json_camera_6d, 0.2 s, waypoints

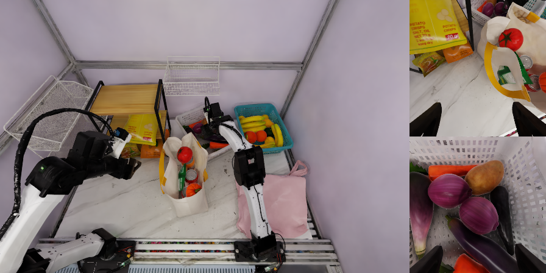R 40 -40 1032, -13 8 99, 91 -39 15, 83. L -272 85 654, 25 0 97, 92 31 -24, 79. Camera 883, 1 -63 -78
{"right": {"position": [0.040, -0.040, 1.032], "rotation": [-0.402, -0.915, 0.025, 0.907, -0.394, 0.150], "gripper": 0.083}, "left": {"position": [-0.272, 0.085, 0.654], "rotation": [0.305, -0.949, -0.076, 0.919, 0.314, -0.237], "gripper": 0.079}}

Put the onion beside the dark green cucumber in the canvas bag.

{"right": {"position": [0.041, -0.039, 1.035], "rotation": [-0.403, -0.915, 0.029, 0.906, -0.394, 0.155], "gripper": 0.083}, "left": {"position": [-0.272, 0.084, 0.654], "rotation": [0.313, -0.947, -0.077, 0.916, 0.322, -0.238], "gripper": 0.080}}
